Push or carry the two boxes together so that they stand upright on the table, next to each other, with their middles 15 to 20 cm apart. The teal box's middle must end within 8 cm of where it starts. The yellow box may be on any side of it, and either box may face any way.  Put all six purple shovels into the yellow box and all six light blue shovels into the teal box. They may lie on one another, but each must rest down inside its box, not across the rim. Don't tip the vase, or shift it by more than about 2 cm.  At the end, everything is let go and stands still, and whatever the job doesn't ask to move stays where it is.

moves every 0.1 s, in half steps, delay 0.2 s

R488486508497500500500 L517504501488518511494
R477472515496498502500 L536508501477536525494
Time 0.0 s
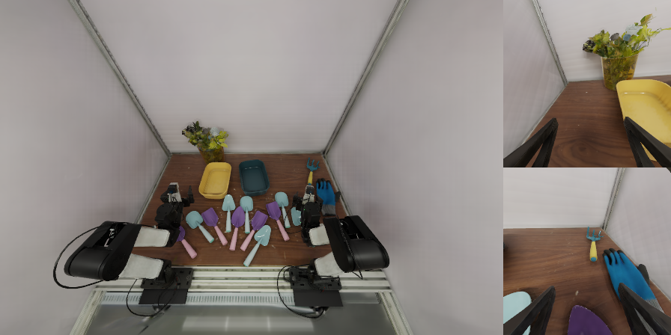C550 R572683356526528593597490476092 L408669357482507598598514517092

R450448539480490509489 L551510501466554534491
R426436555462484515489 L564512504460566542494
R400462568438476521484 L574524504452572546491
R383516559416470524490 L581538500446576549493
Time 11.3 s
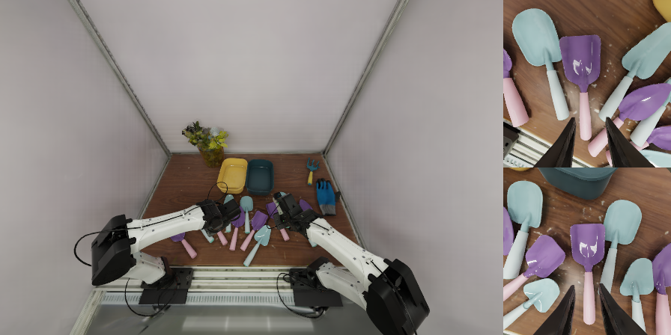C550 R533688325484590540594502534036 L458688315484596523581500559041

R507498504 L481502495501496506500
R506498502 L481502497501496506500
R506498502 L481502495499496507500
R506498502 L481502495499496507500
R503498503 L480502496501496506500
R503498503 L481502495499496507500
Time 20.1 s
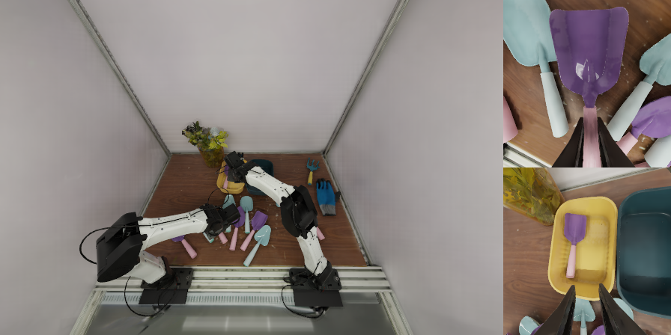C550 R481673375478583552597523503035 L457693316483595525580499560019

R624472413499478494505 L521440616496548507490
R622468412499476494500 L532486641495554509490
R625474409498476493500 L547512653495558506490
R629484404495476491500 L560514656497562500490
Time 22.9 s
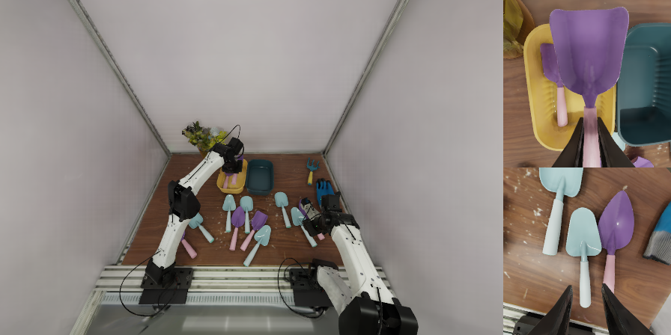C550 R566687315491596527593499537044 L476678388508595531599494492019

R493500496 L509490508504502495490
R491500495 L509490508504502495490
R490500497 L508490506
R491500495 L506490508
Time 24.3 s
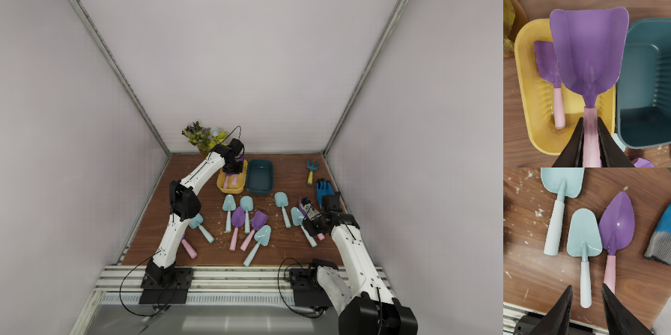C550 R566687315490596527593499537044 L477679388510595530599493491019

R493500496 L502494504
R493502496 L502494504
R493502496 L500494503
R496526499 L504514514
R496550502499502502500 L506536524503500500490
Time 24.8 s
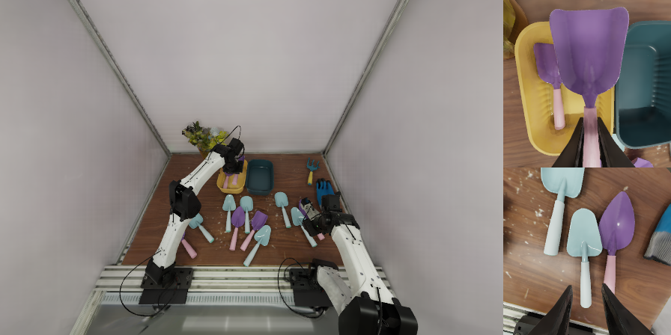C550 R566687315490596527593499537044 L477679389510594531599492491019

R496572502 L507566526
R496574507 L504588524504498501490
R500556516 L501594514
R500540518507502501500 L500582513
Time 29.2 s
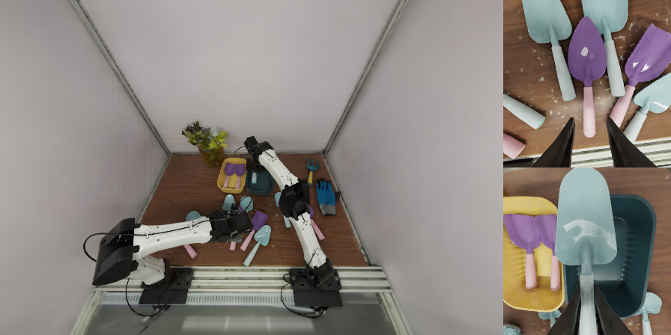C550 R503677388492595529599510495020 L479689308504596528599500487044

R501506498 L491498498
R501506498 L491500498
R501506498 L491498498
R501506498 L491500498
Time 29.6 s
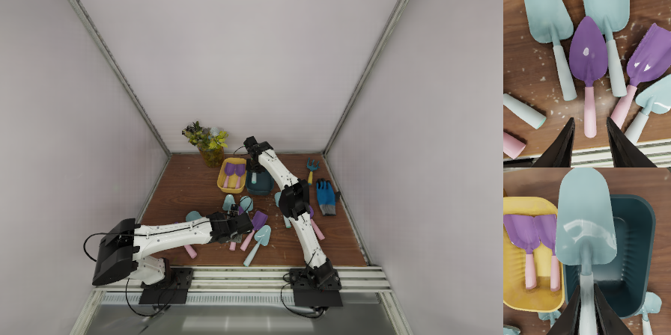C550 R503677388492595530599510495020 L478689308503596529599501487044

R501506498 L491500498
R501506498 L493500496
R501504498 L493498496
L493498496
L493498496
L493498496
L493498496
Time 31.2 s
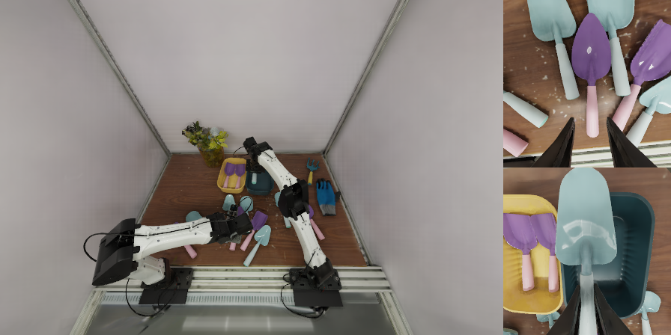C550 R503678388495596529600507494020 L477690307501596529599503487044

R498592509502502488490 L517568504
R500584510504502493490 L521550507502498491500
R499560514507502498490 L524526509502500491460
R499546514507502501490 L519514508502500491460
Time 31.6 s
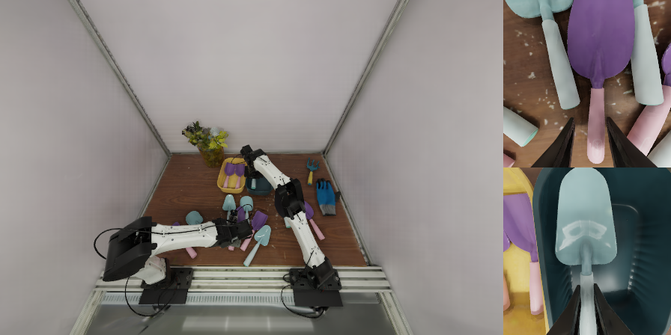C550 R502691388502597526600500494020 L475701306498596527599506487044

R499528514506500502517 L515510507501500496475
R497512513506500502517 L510510503500500497478
R500506510506500502515 L507492504500500497478
R502506504 L507474504500500497478
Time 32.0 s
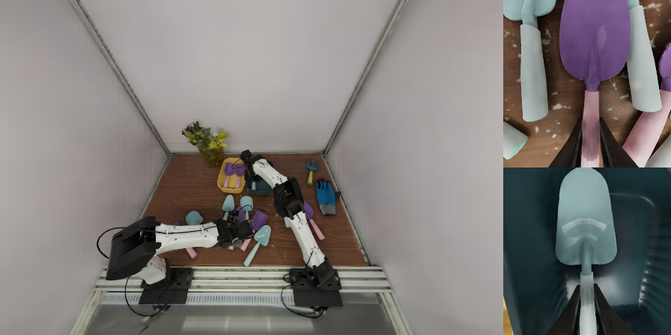C550 R502699389503596527600499494027 L477703307501596529599503488023

R503480500 L507432504
R503450500 L510390503
R504398495 L511350530502498494490
R506360489502498501500 L503336549504498495490
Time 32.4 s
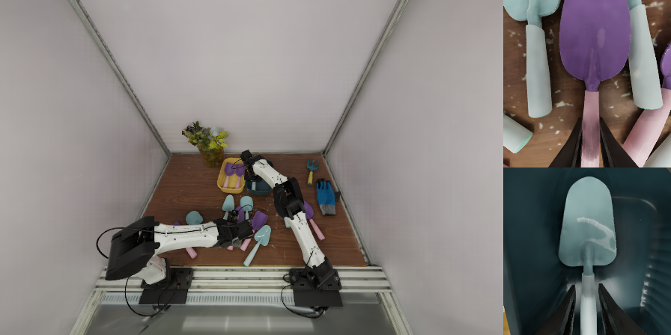C550 R502700389503596528600499494035 L476702307499596528599504488023

R534368450497494497500 L483384595
R565402409489490494500 L463436633501500506490
R598458366483488489505 L458482657498504509490
R604456371496486499505 L471504663496508507490
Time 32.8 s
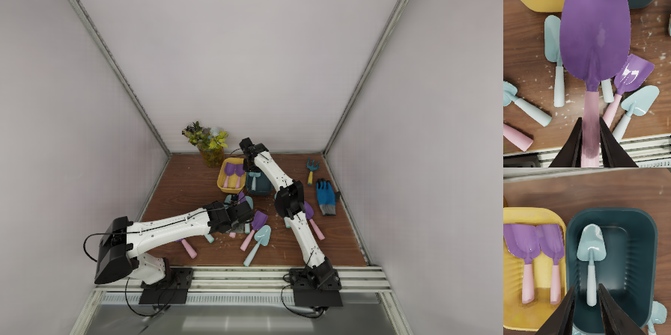C550 R502679389500594533600503494035 L479677318504595532600499492023

R599454384508484506505 L489508667497514503490
R596458403514484511500 L496500671500516497490
R591470406514484511500 L498496675504516495490
R590480401512482510500 L497496676504514495490
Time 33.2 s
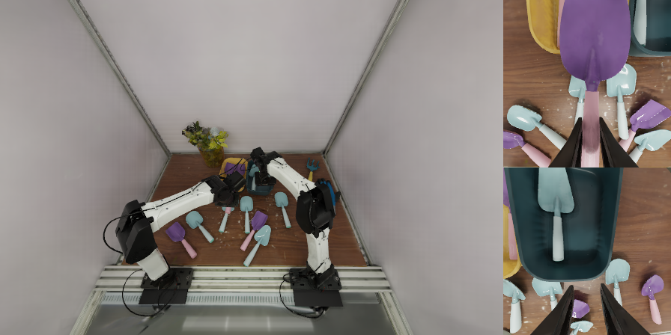C550 R519676364505597523600495500040 L472678344498595531600504496023

R587498398511482509500 L495500657503514497490
R586510397509482508500 L495502641501512496490
R561544426509482508505 L495504603498512496490
R537572455508482506505 L497502576497510497490
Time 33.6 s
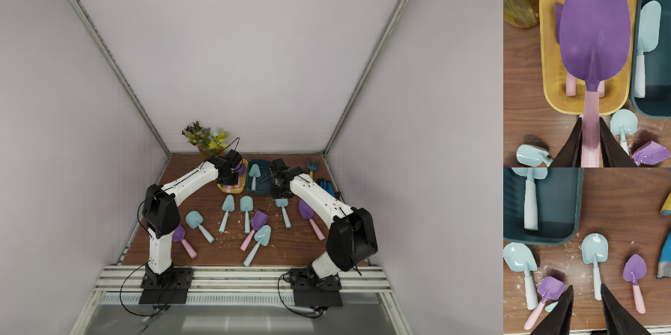C550 R536675346502597525600497505041 L470677372499594534600503495023

R510574488508484506500 L501504540497510497490
R496562505508486506500 L503504518497508497490
R492528516511490509500 L503506505497508497490
R493512515509494508500 L505506509498506496490
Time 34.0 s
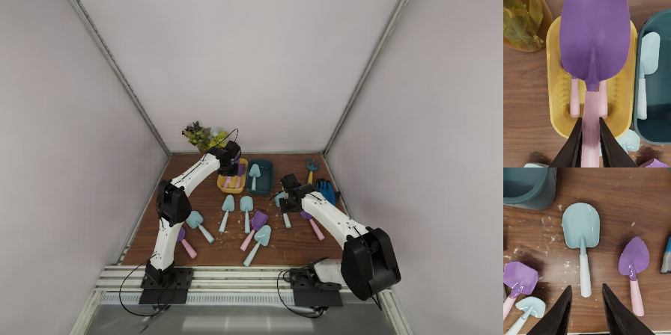C550 R544684335501597524599496510045 L469677384500594534600502494023

R496506507505496507500 L505504512499506494490
R499506502503496505500 L507504514499504494490
R500508497502496504500 L507504514499504494490
R501508496 L506502515501504496490
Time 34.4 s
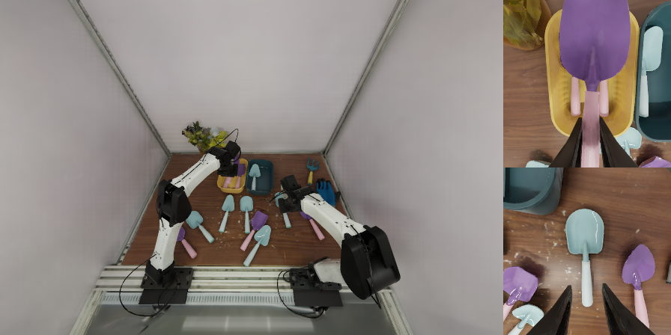C550 R543687338499596528599498512045 L468678383500595533600503492023

R501508496 L507502516502504494490
R502508494 L507504516502504494490
R502510494 L507504516502504494490
R502508494 L507504516502504494490
R502508494 L507504516502504494490
R502510494 L507504516502504494490
R501510493 L506502518502502494490
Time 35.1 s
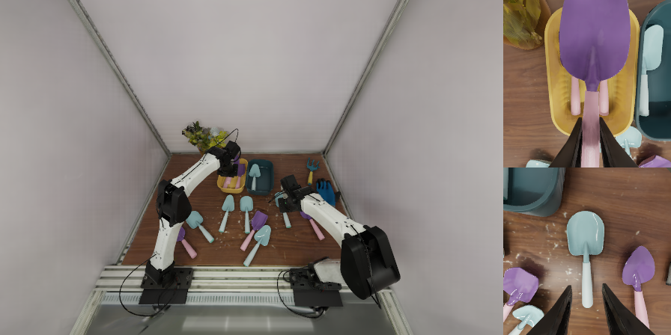C550 R542687338498596529599498513045 L468678382500595532600503492023

R501510493 L503502515
R502510491 L504500511
R504510493 L504496508
R502508491 L505496507
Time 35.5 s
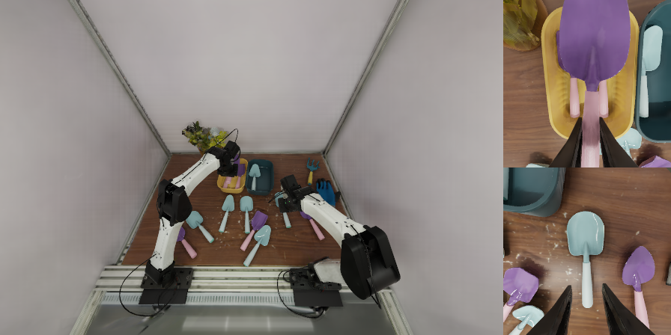C550 R542687338498596529599498513045 L469679384501595532600502491023

R501508493 L505496507
R502508494 L505496507
R502508494 L503496505
R501508493 L505496507
R501508493 L505496507
R502508494 L503496505
R502508494 L505496507
R502508494 L505496507
R502532494 L505518512
R503558497499500504500 L506540521503498500490
R501576498 L506572521503496500490
R499578504 L501600514
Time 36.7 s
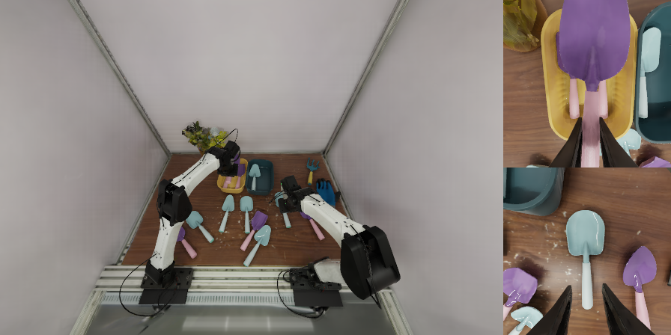C550 R543689338498596529599498513045 L469679384502594533600501491023

R497558510506500505500 L498606506
R496540515509500505500 L501590511503494500490
R494518516509500505460 L503560515507494498490
R495508512508500506460 L503540518508494496490
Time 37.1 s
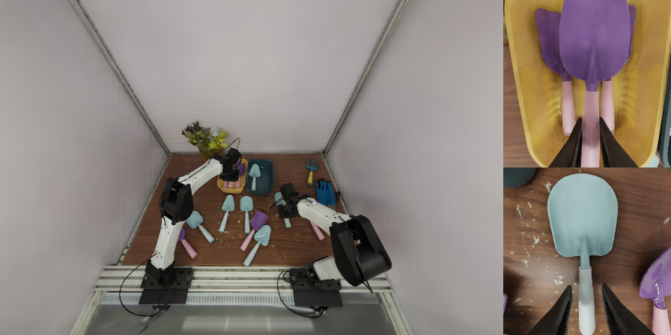C550 R543701336499597525599498513045 L469693384501595530600502491023

R498504506505500504474 L501522514507494498514
R500504500502500504481 L500514510504494498514
R501490498502500504482 L498512506503494500512
R503474497500500503482 L494514501
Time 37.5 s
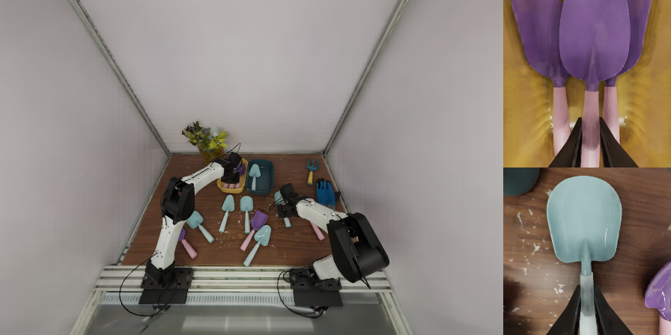C550 R543702338498596528599498513020 L470698386502595532600501491023

R501438496 L494486498
R500404500 L492460494
R493364515505504504490 L493410486499494502500
R490348518503508503490 L498362483503492500500
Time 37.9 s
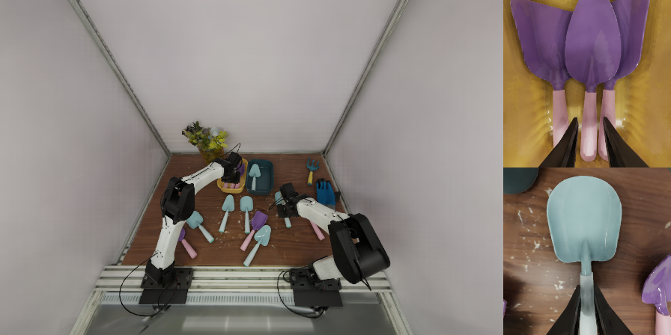C550 R543699338498596527599498513020 L470698386503594534600500491035

R472384547496512502490 L516358440507490501500
R458426572492516501490 L533370395507488501500
R444480596488518498490 L550408349507488504500
R439508605487518497490 L565440333509488502500
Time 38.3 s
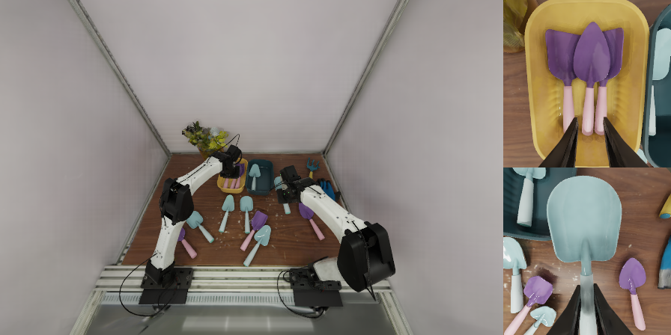C550 R539676348496594534600501509020 L471684385502594535600500494035

R438506612494520498490 L561472335510484500500
R438496622498520499490 L554482350513480500500
R443490609501518498490 L551490363517476496500
R452494593498516499490 L552492372519474495500
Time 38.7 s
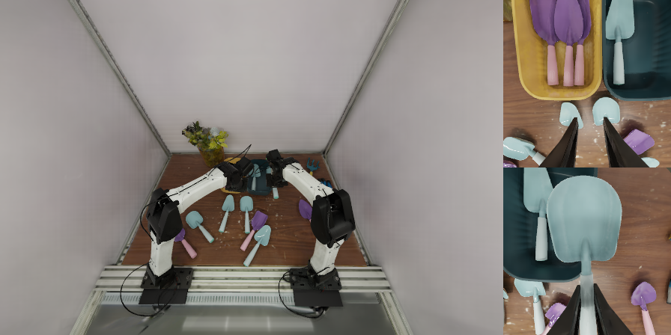C550 R528677368499596529600500502020 L483677357499593536600504493035

R471498557495514496490 L535522404521476494500
R481500536494512498490 L519550440519476493500
R496500507493508496490 L499556479516478493500
R501500496494506495490 L493540505516480493500
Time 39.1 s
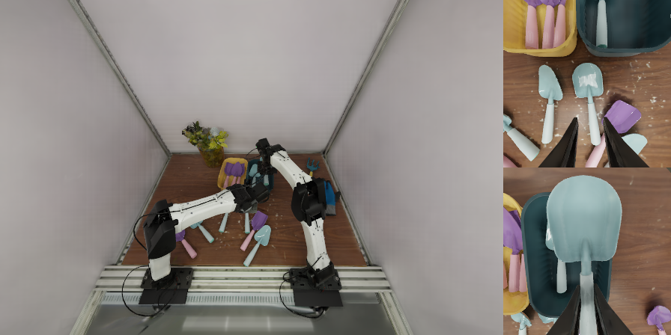C550 R519677386500595531600502496020 L493682336497592540600505496035

R505498488495504496490 L504512514515486492500
R502498491 L502502510512490495500
R499498494 L498498506508492499500
R498498496 L492500501506494502500
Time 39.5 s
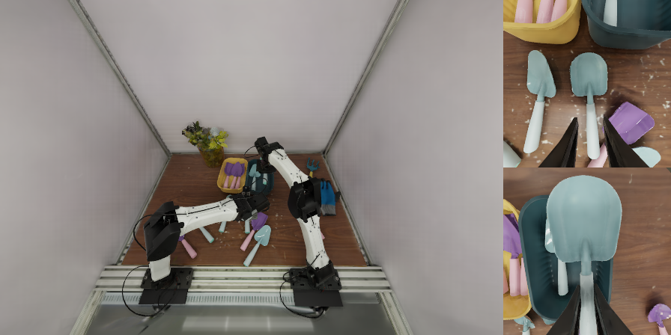C550 R518677387502596529600500493020 L492689334496590543600502503035

R500498497 L490502500505494504500
R500498497 L490502500505496504500
R500498497 L490502497505496504500
R500498497 L490502497505496504500
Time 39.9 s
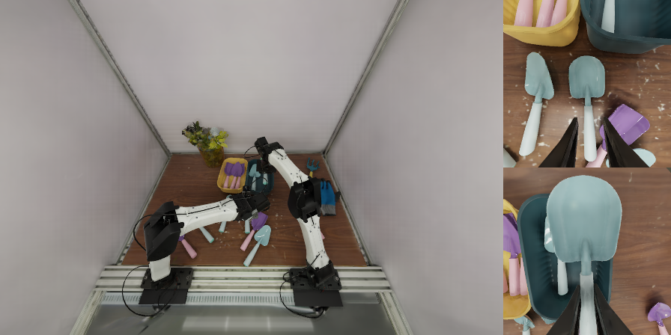C550 R518677387502596528600500493020 L493689335497590544600501504035

R500498497 L488504498505496504500
R500498497 L487504497503496505500
R500498497 L487504497503496505500
R500498497 L487502497503496505500
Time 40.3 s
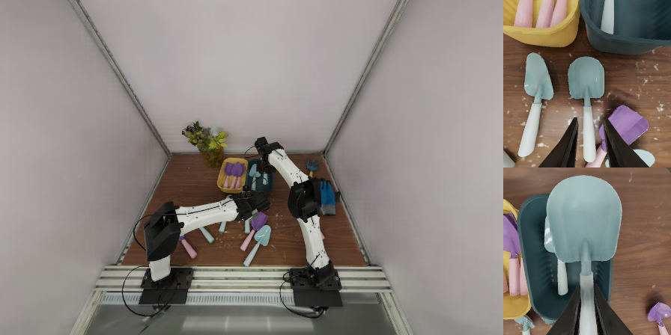C550 R518677387502596528600500493020 L493689335498589545600500505035

R500498497 L487502497503496505500
L487502497503496505500
L487502497503496505500
L487502497503496505500
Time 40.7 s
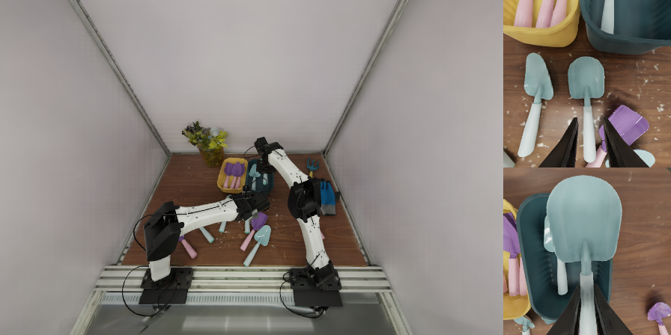C550 R518677387502596528600500493020 L493689335498589545600500505035

L488504495502496504500
L491502495
L495500496
L497498495
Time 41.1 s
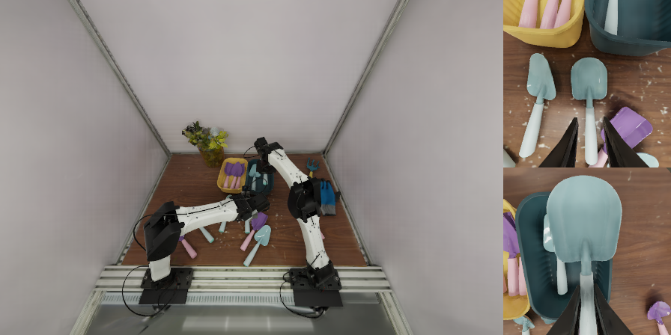C550 R518677387503596528600499492020 L492689336496589546600501506035

L497498495
L497498495
L497500495
L497498495
L498498496
L498498496
L498498496
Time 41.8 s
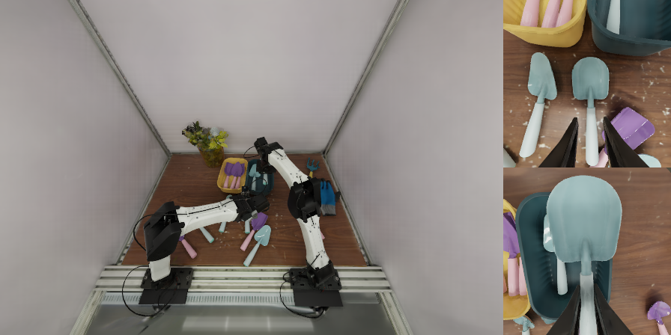C550 R518677387503596528600499492020 L492690335495589546600502507035

R495520506 L498498496
R490544512 L500498497
R490578512 L500496497
R491612511 L500496497
R496620505 L504522495
R494604511 L508546496
R493574515507500504490 L508568496
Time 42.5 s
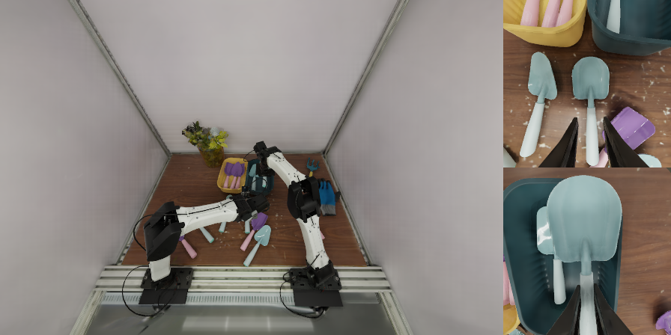C550 R518687387503596527600499493020 L492690335495589546600502507035

R492556516507500504490 L511582499
R493538512506500502518 L512570502
R495526509503500503518 L513552506502500494500
R497524503502500501515 L516526508504500493464
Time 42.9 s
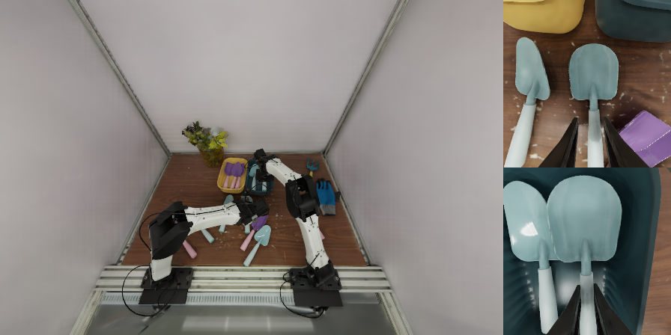C550 R518697387503596528600499492020 L491699334493589545600505507035

R500526497 L515512507504500493464
R501498493 L513508506502500494482
R502468491 L507508504503500497482
R506416484498498499500 L506490502501500498482
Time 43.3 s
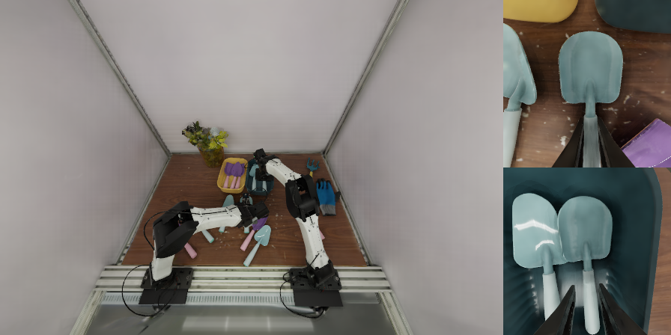C550 R517697389502595530600501492036 L492703334494589546600503507019

R509368479500494500500 L506472502
R544372443503488500500 L506432502
R578382406506484499500 L507392504501502496490
R610424373506480499500 L517344517507504488490
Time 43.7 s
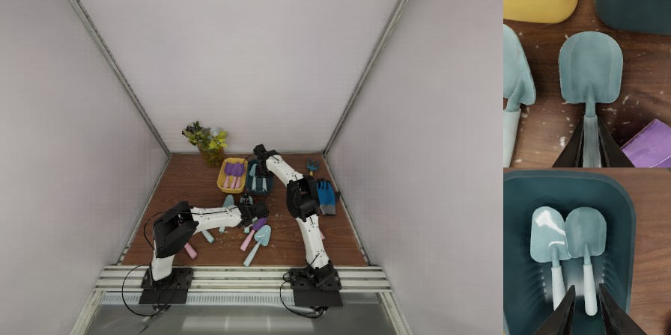C550 R517687389502595530600500493036 L491703334494589545600504507019

R619456378509478502500 L518310528512508479490
R618486392512476505505 L530340574514512477490
R608498398515472504505 L535386615512514479490
R601496400516470506505 L540446653510516482490
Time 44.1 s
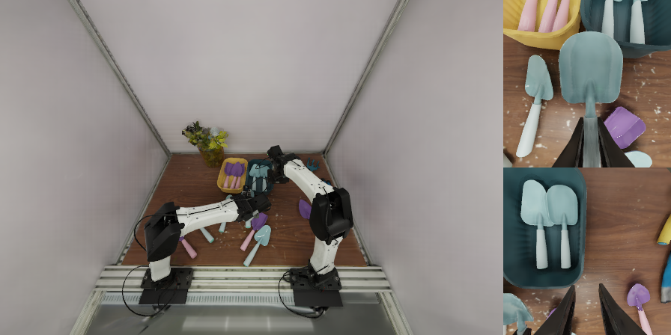C550 R534674367501595531600499500036 L495684337499587549600498505019

R600490398518470507500 L547490663507518485490
R600488398518468507500 L562512663507524485490
R599494393516466506500 L575506663510526482490
R595508389515464504500 L577488652514526477490
